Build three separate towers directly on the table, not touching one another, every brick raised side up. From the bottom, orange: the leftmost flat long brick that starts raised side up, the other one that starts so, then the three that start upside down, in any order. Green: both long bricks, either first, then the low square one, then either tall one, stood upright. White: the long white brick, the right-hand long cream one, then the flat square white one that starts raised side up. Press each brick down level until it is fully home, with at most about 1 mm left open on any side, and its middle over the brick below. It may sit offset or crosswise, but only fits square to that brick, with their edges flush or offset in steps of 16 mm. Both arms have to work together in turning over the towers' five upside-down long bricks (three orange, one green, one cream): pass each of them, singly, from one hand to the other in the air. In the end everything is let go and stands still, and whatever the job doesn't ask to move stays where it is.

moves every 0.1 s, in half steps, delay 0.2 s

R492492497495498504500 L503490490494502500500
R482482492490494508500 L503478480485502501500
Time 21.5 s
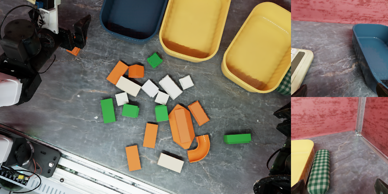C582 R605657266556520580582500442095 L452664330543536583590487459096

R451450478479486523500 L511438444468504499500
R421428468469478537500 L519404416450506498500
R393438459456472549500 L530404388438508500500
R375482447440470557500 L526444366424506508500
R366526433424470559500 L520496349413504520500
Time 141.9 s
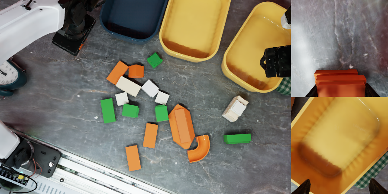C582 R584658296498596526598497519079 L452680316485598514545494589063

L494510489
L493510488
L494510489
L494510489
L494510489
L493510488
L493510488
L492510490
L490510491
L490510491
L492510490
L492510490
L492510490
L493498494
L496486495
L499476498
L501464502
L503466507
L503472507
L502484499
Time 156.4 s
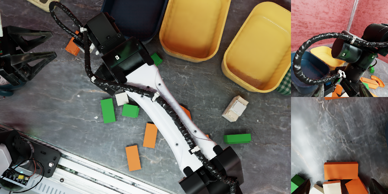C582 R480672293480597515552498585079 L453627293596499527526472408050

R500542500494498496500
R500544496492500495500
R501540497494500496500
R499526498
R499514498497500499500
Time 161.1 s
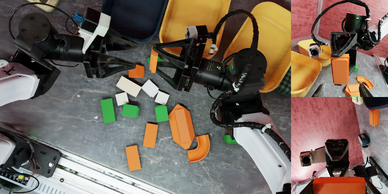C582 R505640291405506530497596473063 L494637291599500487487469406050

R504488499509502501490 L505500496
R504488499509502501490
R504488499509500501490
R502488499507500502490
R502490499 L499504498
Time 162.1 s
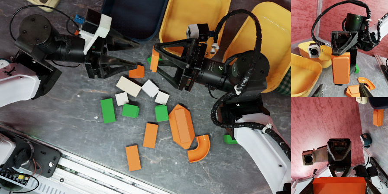C582 R505638291405503530496597477063 L495636290599499487487472405050

L499504498
L502504499
L506502500
L525502499496498501500
L543498501
L552496502
L553492510
L534490511
L517492511498496501500
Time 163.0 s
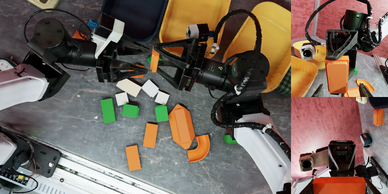C582 R505638291405503530496597476063 L502637288599500485486470406050

L506492511
L504492509
L504490509
L504490509
L503490507
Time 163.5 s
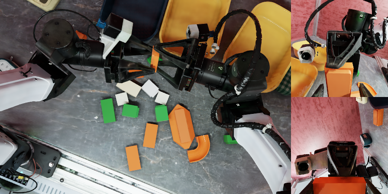C582 R505638291405503530496597476063 L504638288599500486487469406050

L503490507
L501496504
hold
hold
hold
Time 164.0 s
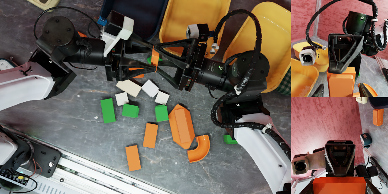C582 R505638291405503530496597476063 L505637289599500487487470406050

L498498501499500498460
L498498501501500497460
L500498500501500497468
L499498498502500499469
R500500500500500500518 L500498500502500499469
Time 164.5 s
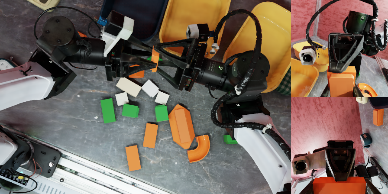C582 R505638291405503530496597476063 L505637289599500486487469406031

R500500500500500500518 L498498501502500499469
R499500498500500500517
hold
hold
hold
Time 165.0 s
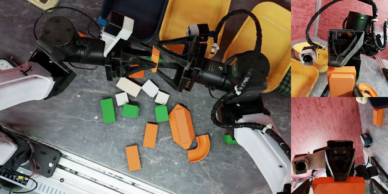C582 R505638291405503530496597476079 L505636289599500486487470406031

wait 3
R509500496
R519500493
R529510474496502495500 L488506502495498504490
R536520461492504490500 L476510505491494505490
R518544433486506473500 L450534519476476522490
R496564420483508460500 L424556531461458538490
R480584407482504442500 L407576537451444557490
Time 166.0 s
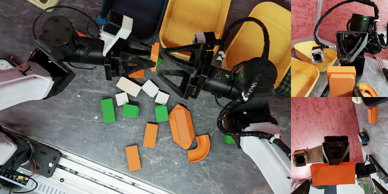C582 R509639286405507531498596473080 L504637290599501488489468406031

R471600400485500431500 L400596540443438571490
R476614396486492418500 L395618538439438583490
R483620393489486408500 L390624537439440592490
R492618394493476398467 L386616532441446599490
R495606397502468392467 L379608525445452602490
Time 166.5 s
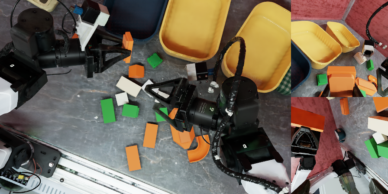C582 R503647267412539528529590468080 L488644298593531518532450419031

R499590402511456389482 L372604518444462607490
R504586402515448387500 L366608514444468611490
R510582408517438387500 L362606508441476614490
R512586414517434387500 L360594502442484612490
R519576433513444405500 L371584498447492597490
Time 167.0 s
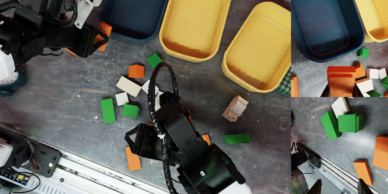C582 R495661245444582512581557489048 L472658309554581523577464448031

R523558453512456425500 L382574493455498583490
R527532481508474452500 L414558488467502555490
R520518501506486472500 L442544488480504533490
R515510507503494484500 L460526485487502518490
R510510505501496487500 L470516483489502511490
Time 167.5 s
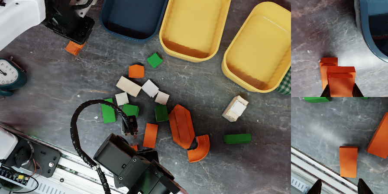C582 R492670233480598506596518521048 L456672315509600503590493457031

R510510503499498487500 L476516481488500509490
R508510503500498489500 L477516479488500509490
R508510503500498489500 L479516478486500509490
R508510503500498489500 L479516478486500509490
R507510502498498490500 L479516478486500509490
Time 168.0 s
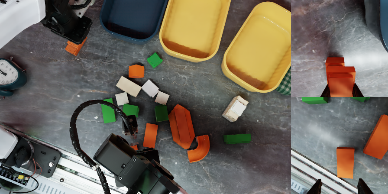C582 R493670234482598507596516522048 L454673315507600503590495456031

R504508500500498494500 L481514479488500509490
R504504499 L484510480490500508490
L487506483493500505490
L491504488494500502490
L495504491
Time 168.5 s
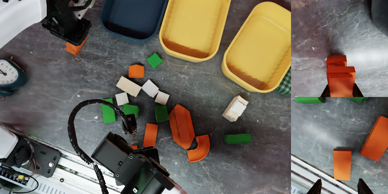C582 R494671234486599507597512523048 L453674314504600500590496456031

L498502494
L500502496
hold
hold
hold
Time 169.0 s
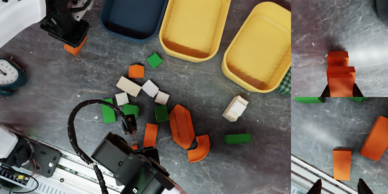C582 R494671234486599507597512523048 L451675313503600498590496456031

hold
L501500502
L499500503501500502490
L497502503
L495506504
L495510504
L495516504
L496516506
L499514509
L500508511
L500504511
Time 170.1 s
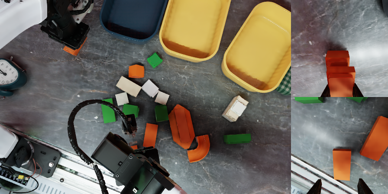C582 R494672234486599507597512523048 L451677312502600496590496456031

L500502511
L499502509
L498502507
L498502505
L499500503
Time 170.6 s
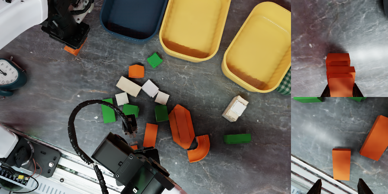C582 R494672234487599507597511523048 L451677313502600497590497456031

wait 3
L500500500
L498500501
hold
hold
L498502501
L500504500
L500508500
L500510500
L499514498
L499516496
L497522493
L496528491496500501490
L496530491
L496532489494500502490
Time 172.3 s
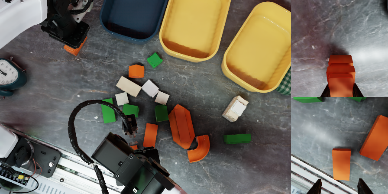C582 R494672234487599507597512523048 L451678313502600498590497456031

L496532489
L496530489
L496530489496500500490
L495532487
L496532489
L496530489493500505490
L496530491489500506490
L496530491488500509490
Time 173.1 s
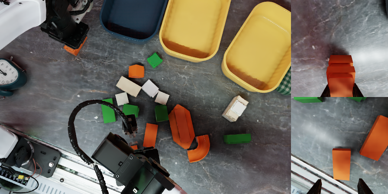C582 R494672234486599507597512523048 L451678313503600500590497456031

L497526493490500508490
L497520493495500504490
L497514493
L498510494500500500490
L498510494
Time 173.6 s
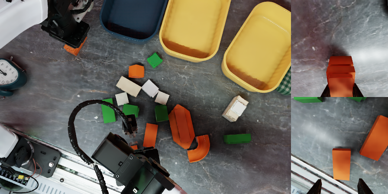C582 R494672234486599507597512523048 L451678314502600498590498456031

L498510494
L498508494
L498506494
L498504494
L499504496
L499504496
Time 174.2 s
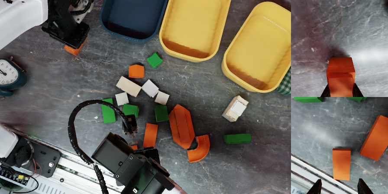C582 R494672234486599507597512523048 L451679314502600499590498456031

L499502496
L498502494
L498504494
L499502496
L499502496
L499502496
L499502496
L499502498
R499506498499500496500 L499500496498500501520
R497512499498500494500 L499498496496500501520
R497534499493500488500 L499496498496500501518
R496558500488500481500 L502488506
R498570501485502478500 L504476509506500498500
R498566501486502480500 L507466512509500496500
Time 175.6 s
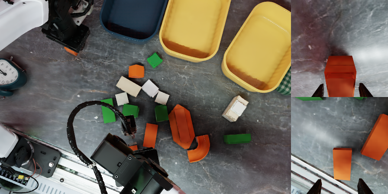C582 R494672234487599507596511524048 L450680312501600497590498456049

R499540503493502488500 L512434515520496486500
R495520504497502493500 L518404513530492478500
R496510506 L540376509539476451500
R496508506 L561366509541460427500
R498508505 L582370501531450403500
